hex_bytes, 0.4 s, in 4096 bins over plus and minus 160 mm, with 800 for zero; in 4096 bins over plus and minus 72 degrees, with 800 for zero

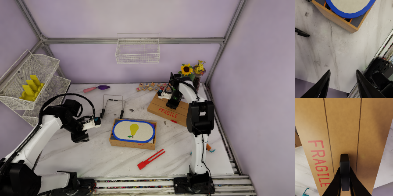R 163 782 571, -11 99 8, 44 -2 90, 16. L -320 728 340, 16 98 8, 39 1 -92, 56. Camera 881, 0 77 63, 100 0 0

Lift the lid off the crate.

7C97AF91581A7ED7FAFDC800800800800800800627
